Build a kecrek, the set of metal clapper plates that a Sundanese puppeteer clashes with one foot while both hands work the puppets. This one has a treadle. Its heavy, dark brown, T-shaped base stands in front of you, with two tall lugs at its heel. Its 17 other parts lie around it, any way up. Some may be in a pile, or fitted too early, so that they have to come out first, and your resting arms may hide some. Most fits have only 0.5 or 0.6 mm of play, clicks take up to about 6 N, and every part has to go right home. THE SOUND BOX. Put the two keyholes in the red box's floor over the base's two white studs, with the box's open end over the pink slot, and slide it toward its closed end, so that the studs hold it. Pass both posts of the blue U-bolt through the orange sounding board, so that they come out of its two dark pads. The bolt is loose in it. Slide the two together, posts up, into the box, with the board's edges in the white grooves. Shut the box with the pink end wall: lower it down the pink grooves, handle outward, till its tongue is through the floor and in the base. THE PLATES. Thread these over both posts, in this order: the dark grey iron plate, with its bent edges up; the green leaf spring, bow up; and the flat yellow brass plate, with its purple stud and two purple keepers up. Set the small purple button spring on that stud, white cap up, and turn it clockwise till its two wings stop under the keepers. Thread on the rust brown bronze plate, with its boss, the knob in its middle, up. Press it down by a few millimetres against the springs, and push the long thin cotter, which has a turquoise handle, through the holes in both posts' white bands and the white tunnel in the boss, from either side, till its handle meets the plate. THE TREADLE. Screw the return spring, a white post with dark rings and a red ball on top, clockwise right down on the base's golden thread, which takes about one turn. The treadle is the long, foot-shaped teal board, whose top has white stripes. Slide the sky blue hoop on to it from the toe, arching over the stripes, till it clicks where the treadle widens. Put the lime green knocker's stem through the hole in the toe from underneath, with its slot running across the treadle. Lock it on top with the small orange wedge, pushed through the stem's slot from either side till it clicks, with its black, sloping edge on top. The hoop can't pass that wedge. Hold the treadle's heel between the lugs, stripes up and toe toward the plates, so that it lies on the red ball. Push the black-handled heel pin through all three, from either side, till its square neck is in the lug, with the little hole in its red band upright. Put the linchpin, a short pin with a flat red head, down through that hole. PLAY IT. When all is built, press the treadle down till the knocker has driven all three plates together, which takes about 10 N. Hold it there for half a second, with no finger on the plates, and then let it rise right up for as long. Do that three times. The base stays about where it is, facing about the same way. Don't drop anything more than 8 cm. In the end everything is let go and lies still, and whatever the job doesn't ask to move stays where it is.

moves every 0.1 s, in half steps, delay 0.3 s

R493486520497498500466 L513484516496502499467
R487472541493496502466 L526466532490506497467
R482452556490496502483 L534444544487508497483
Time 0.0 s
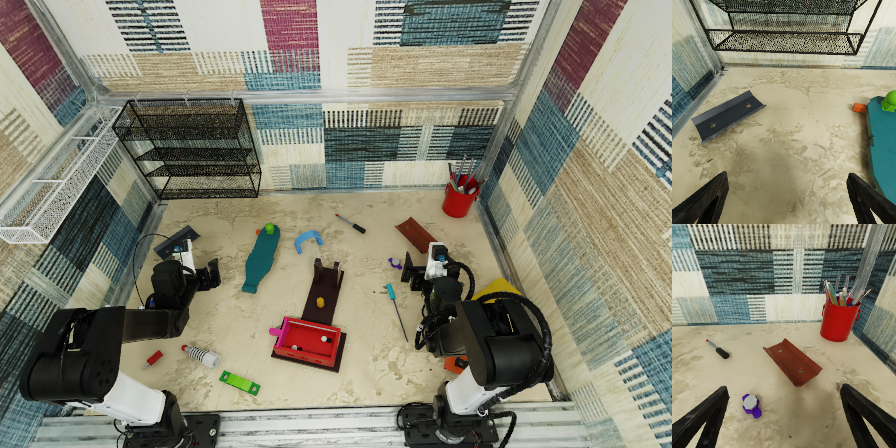C550 R555682378504514599600500495094 L397694379494543590600500506093

R480438559490496502500 L535428545487508497500
R477452546482494503500 L537434528480508496500
R474472538475494502500 L537450512473506495500
R476484529469494503500 L538460498467506496500
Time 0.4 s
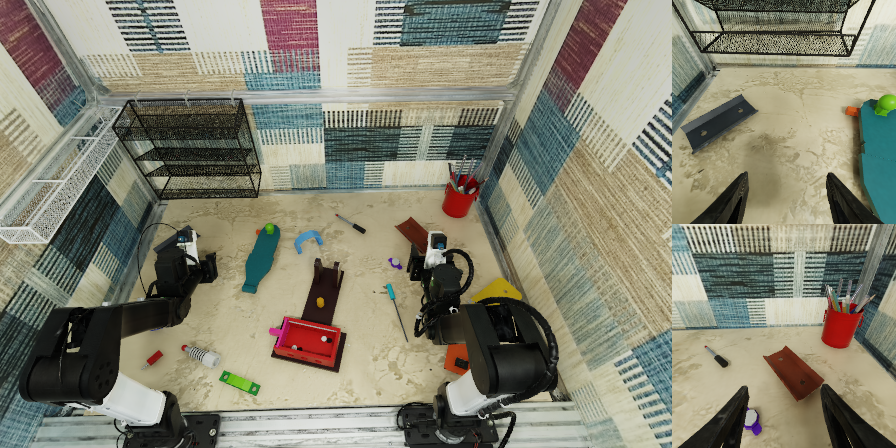C550 R555679383504516599600500495061 L400692383497548588600500504061

R474484525466494503500 L539462491466506497500
R475486518465496502500 L535462480466506497500
R475486511465496502500 L533460473464506499500
R475492502460496501500 L532460462463504501500
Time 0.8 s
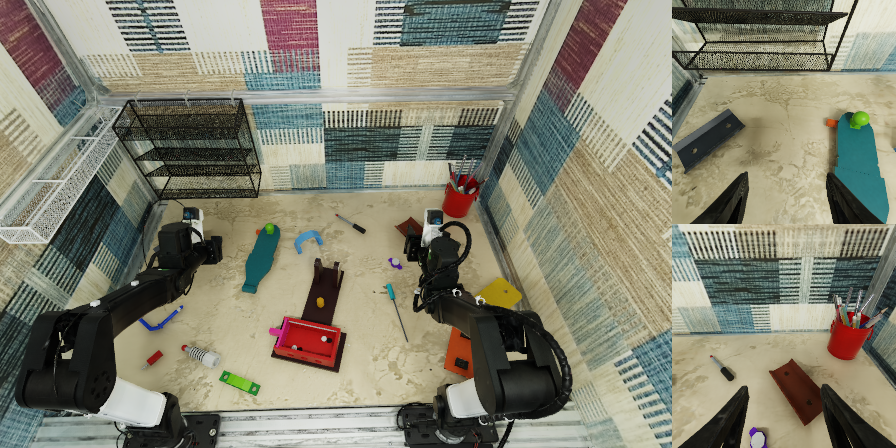C550 R552670391502521598600500498061 L406682389502554584600499499061

R478498495459496499500 L534458456462506499500
R478500489456496500500 L532456446462504499500
R480506483456496500500 L526458438460504501500
R481510476453496500500 L522456427461504504500
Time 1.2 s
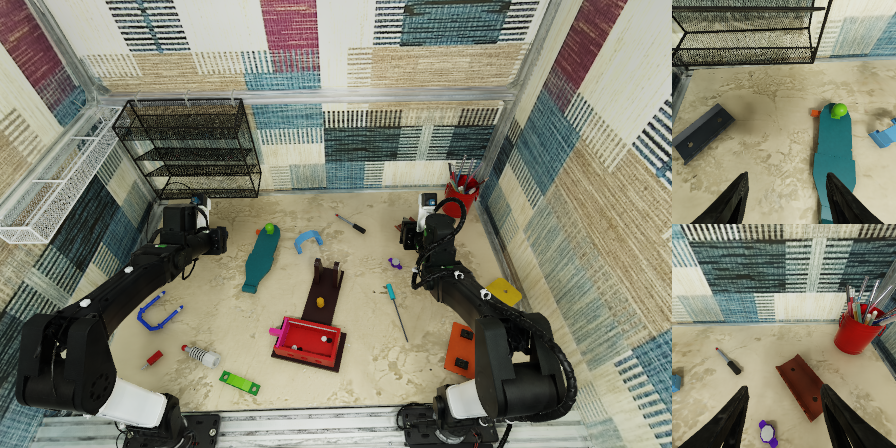C550 R549667396500538592600500500061 L413674388506568573600498494061

R482516469450496497500 L521456419461504504500
R482516462450496497500 L516454412461504504500
R483510455453496497500 L512454408462504505500
R486510457462498499500 L504466423469502506500
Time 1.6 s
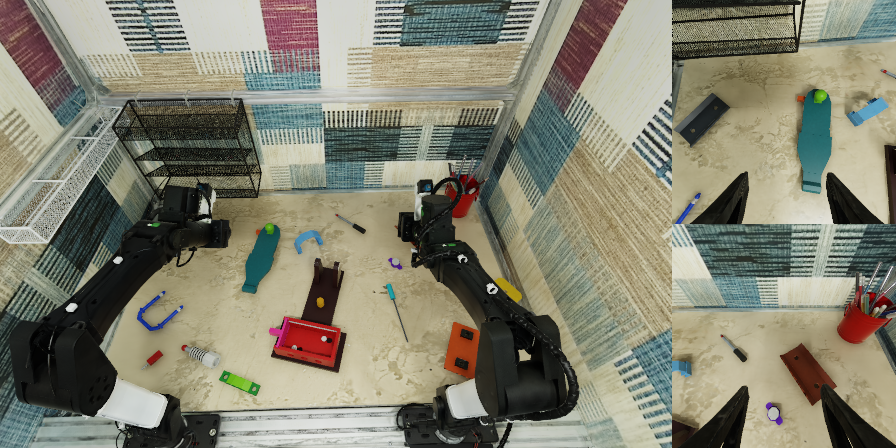C550 R547664395499554584600499501061 L419664382509578562599497490061

R489504454464498499500 L503468419471502504500
R490500450464498499500 L499464413471502504500
R489494454467498499500 L500460419475502505500
R491482443467498499500 L499470442482500503500
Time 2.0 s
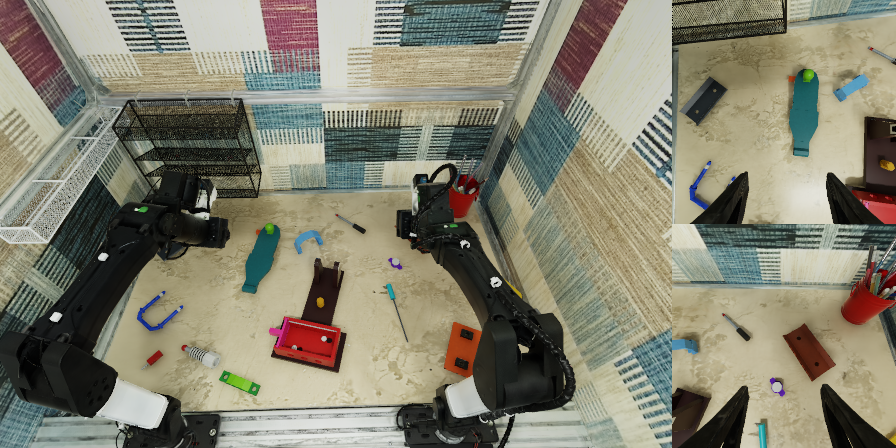C550 R545663391499569573600498503061 L422656372509586550599497487061

R490480431463498498500 L498488459487498503500
R494474420460498498500 L493496474492496501500
R495474418463498498500 L496494483
R497482422466498497500 L496492489
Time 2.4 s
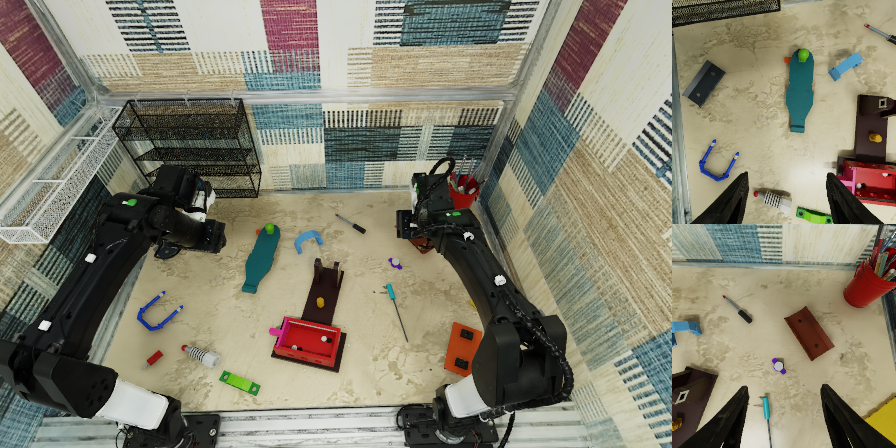C550 R544661386499577564600498504061 L423651364509590543599497485061

R498492428470498498500 L496490489
R497492438474500499500 L496490492
R498490446479500501500 L498488496
R496486455484500500500 L498488499
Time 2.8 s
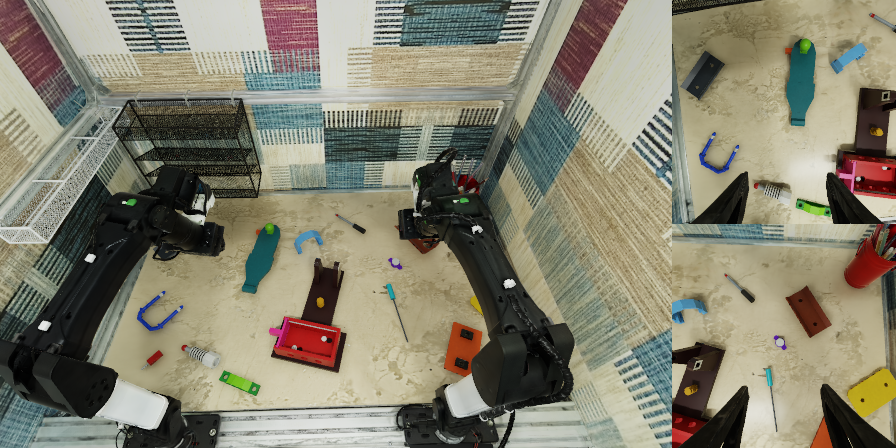C550 R544655376500585552600497505061 L422652362508592539599497486061

R495486462487500500500 L498490499
R495488465487498500500 L498494499
R497484469490500499500
R497484472490500499500
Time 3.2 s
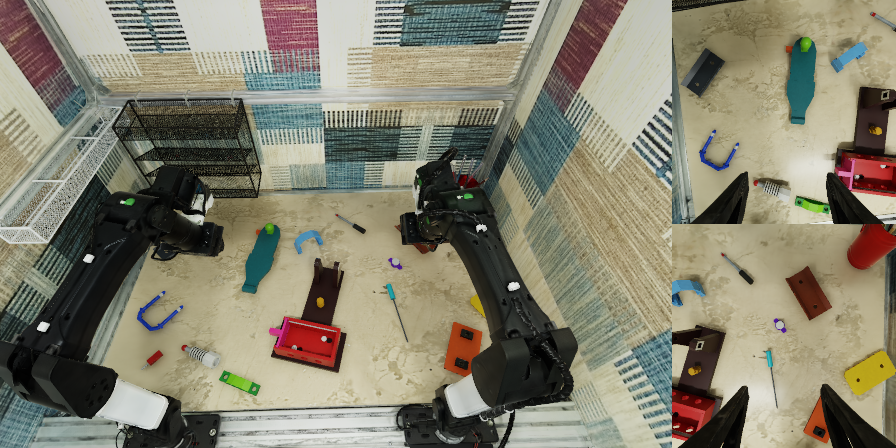C550 R544654370501589545600497505061 L422651361508592539599497486061

R496488473492500501500
R495492478492500501500
R496496483494500501500
R496494486
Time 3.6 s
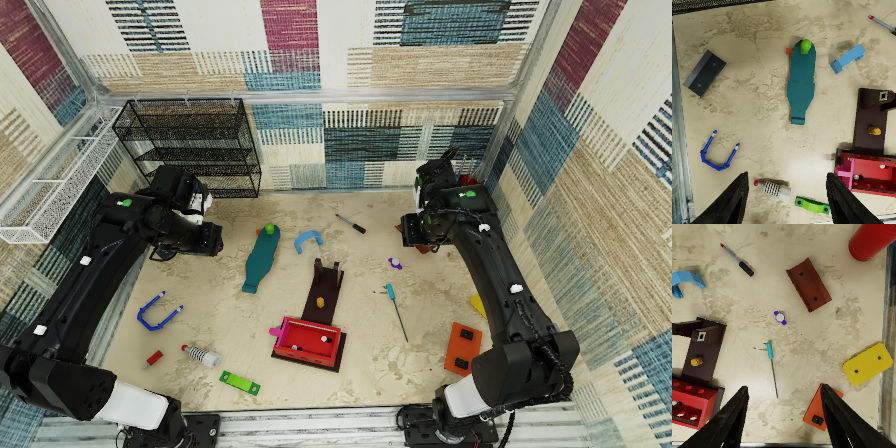C550 R544652367501591542600497506061 L422650361508591540599497487061

R496494489
R495494491
R495494491
R496492492
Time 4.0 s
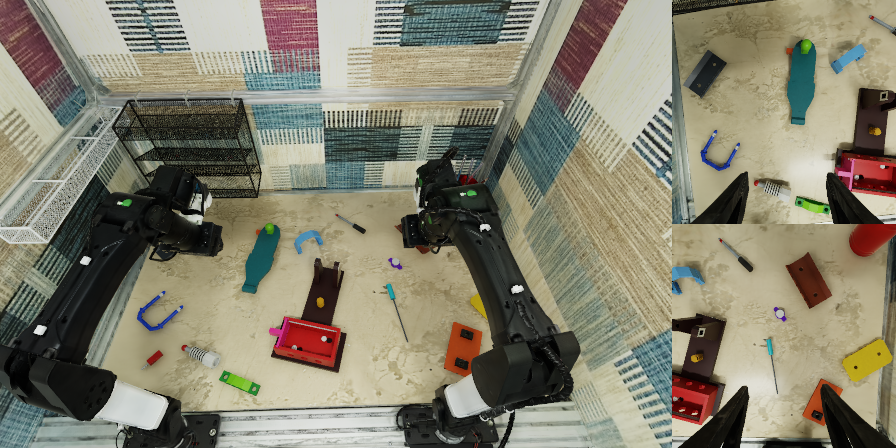C550 R544652366501592540600496505061 L422650361508591540599497487061

R498494496
R500496497
hold
hold
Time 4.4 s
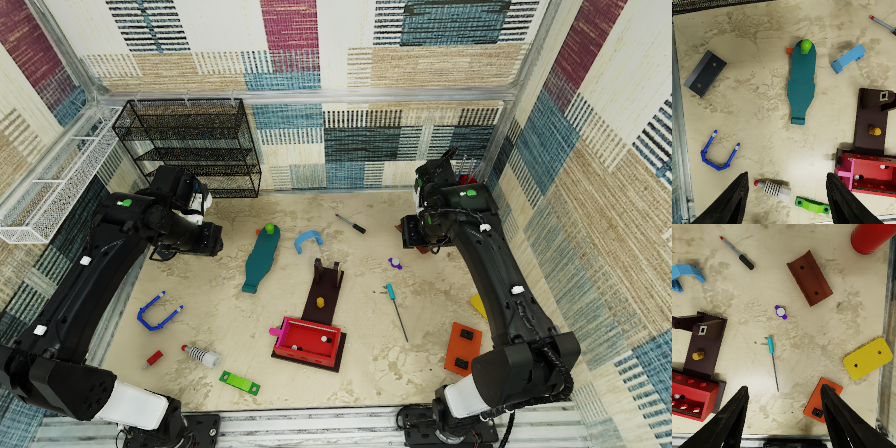C550 R544651365501592539600497506061 L422650361508591540599497487061

hold
hold
R521520494496504499533
R543540489491510498533
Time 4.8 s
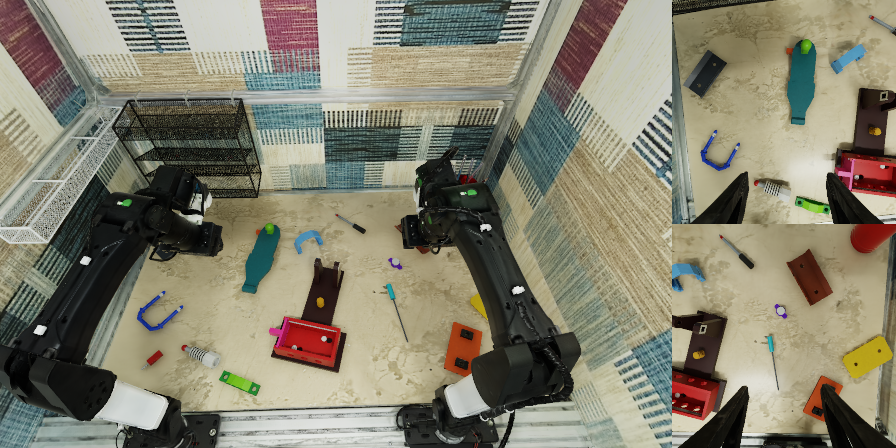C550 R544651364501592539600497505061 L422650361508591540599497487061

R564558483484516497517
R554548485488512498500
R548546483491510498500
R549550479491508498500
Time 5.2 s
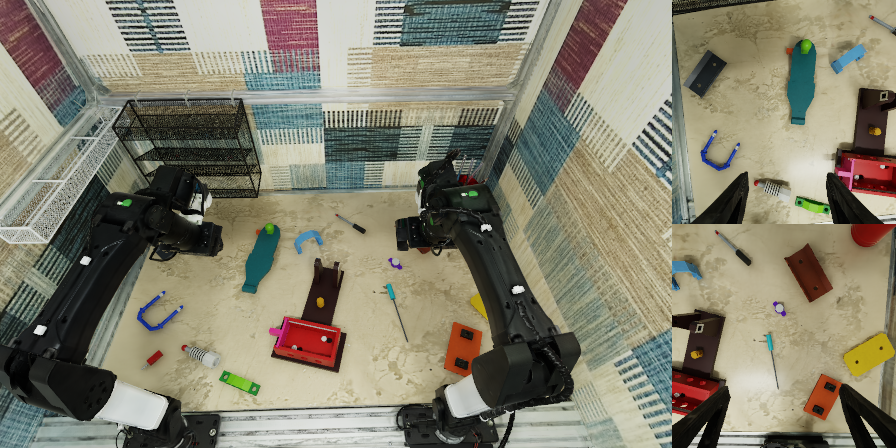C550 R547654363502593536600497502092 L422650361508591540599497487061

R558560471487512497500
R546544479491508498500
R543544473491508498500
R545548467491508498500
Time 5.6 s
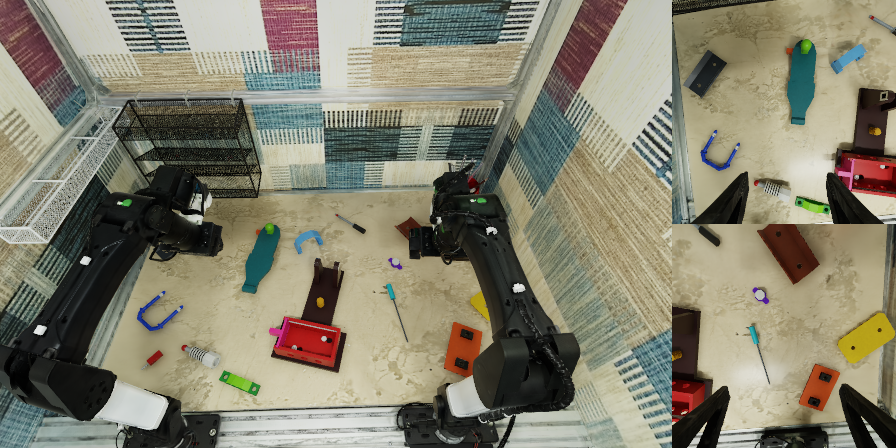C550 R554661361504596529600497495092 L422650361508591540599497487061

R553560458487512500500
R543546468490508499500
R537546465490508499500
R536550460490508502500
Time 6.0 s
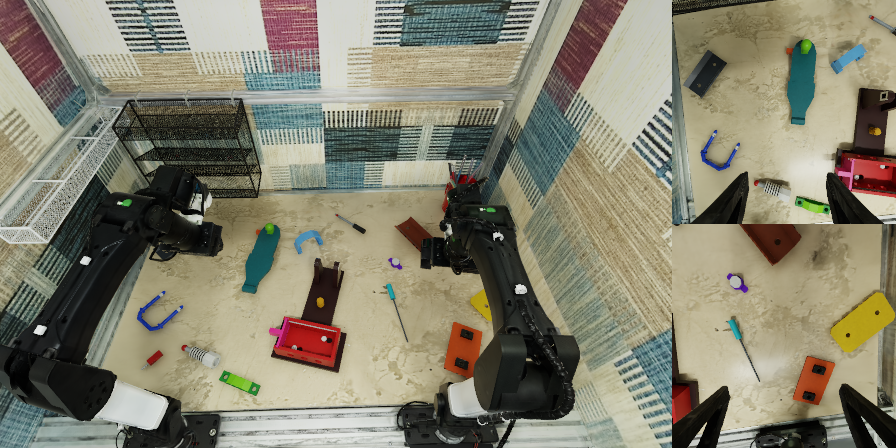C550 R562669355507597521599496486092 L422650361508591540599497487061

R543562445487512503500
R533546457489508501500
R527544455490506502500
R527548452489508504500
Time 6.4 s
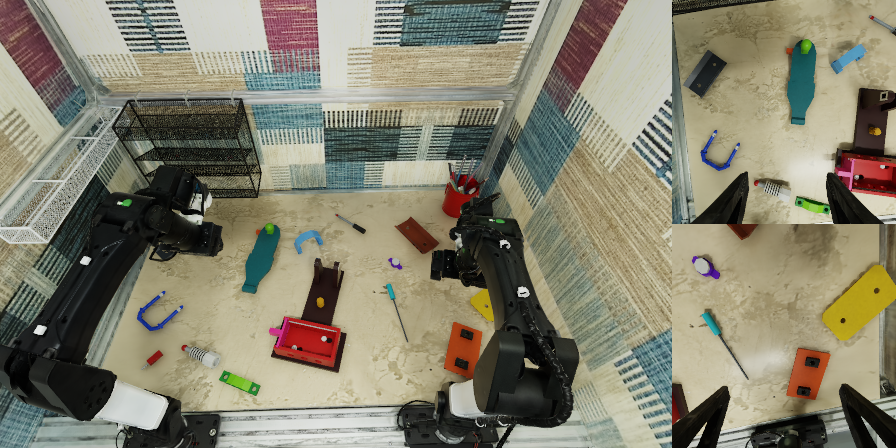C550 R569677350508599514598495479092 L422650361508591540599497487061

R534562434485512506500
R525548448487508503500
R517548449489506504500
R515552448491506505500
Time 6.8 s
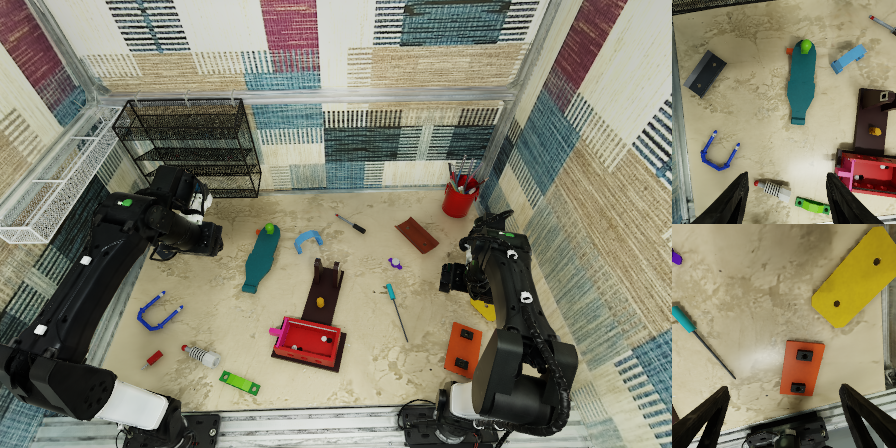C550 R574684343507599509596496471092 L422650361508591540599497487061

R516560438489510507500
R512550448489508507500
R506546468495502503500
R501544483
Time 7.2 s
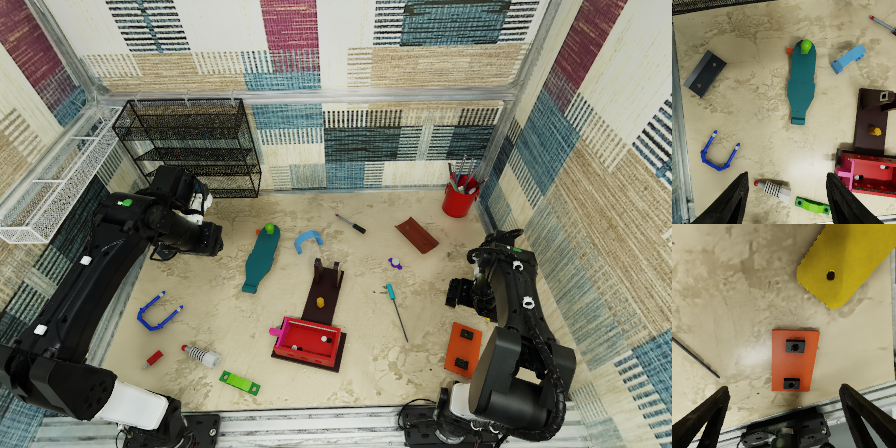C550 R578691335505600502593496465092 L422650361508591540599497487061

R500548484497498503500
R501542483
R502538486
R500536484
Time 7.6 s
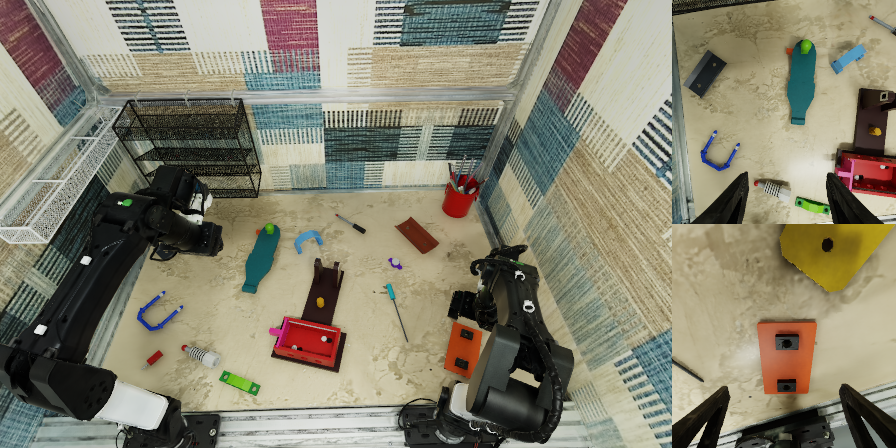C550 R579697331504600499592496461092 L422650361508591540599497487061

R498536483495498503500
R498536483493498505500
R497536482492498504500
R497532482492498504500
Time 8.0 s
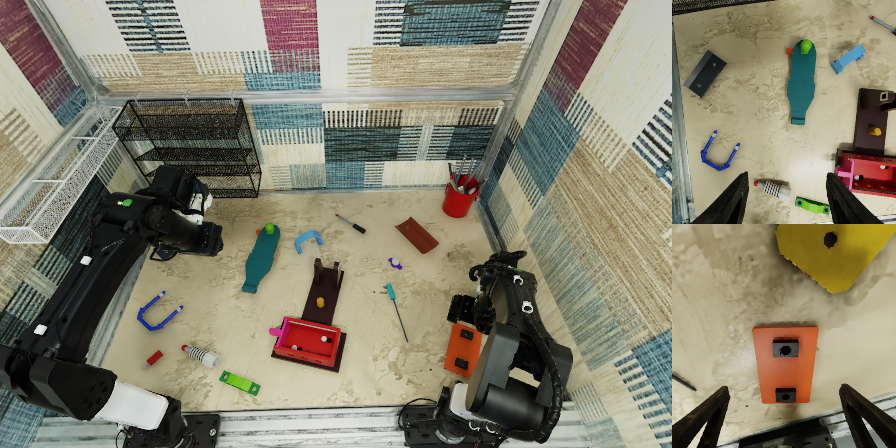C550 R579701331504600500592496461092 L422650361508591540599497487061

R497526482495498503500
R497520482495498503500
R495518481495498503500
R495518481492498504500
